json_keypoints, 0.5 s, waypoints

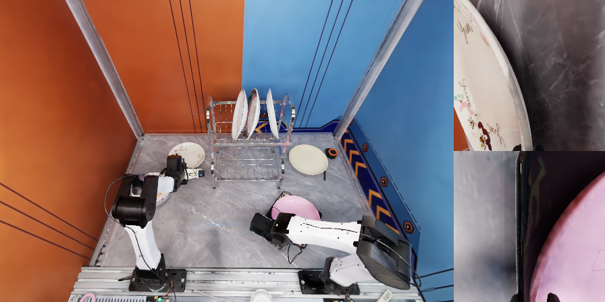R 160 -168 44, 34 -28 -90, 70 -56 44, 18. L 478 280 32, 74 0 -68, -68 0 -74, 10. Camera -114 35 889, 64 3 -77, 1 -100 -2
{"right": {"points": [119.0, -134.4, 152.0, 146.6, -157.1, 35.8, 173.3, -178.5, 52.6]}, "left": {"points": [389.4, 280.0, 113.2, 467.7, 280.1, 21.0, 488.1, 280.1, 43.3]}}

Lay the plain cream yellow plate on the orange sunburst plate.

{"right": {"points": [108.7, -123.9, 188.0, 135.2, -146.0, 71.5, 162.4, -168.2, 88.4]}, "left": {"points": [393.4, 279.8, 107.1, 475.3, 279.8, 18.9, 488.8, 279.8, 33.6]}}
